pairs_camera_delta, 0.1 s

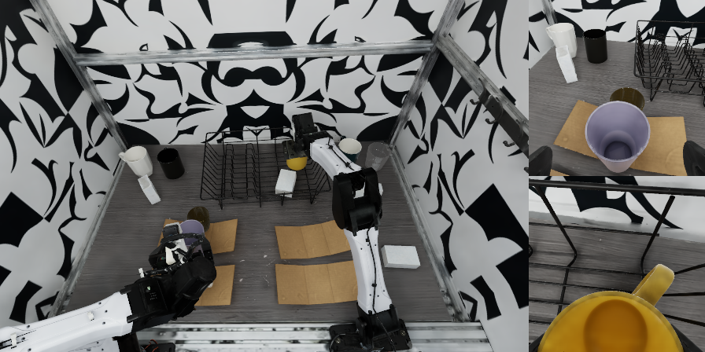R 122 -99 1048, -9 -1 100, 98 -18 8, 79. L -212 173 733, -20 -50 84, 98 -18 12, 95. Camera 868, -3 -62 -78

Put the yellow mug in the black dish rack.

R: position x=-8 y=+1 z=-2 rotation rx=-0.6 ry=-1.6 rz=-0.5 grip=-8 | L: position x=+0 y=+0 z=+0 rotation rx=+0.0 ry=-0.1 rz=+0.0
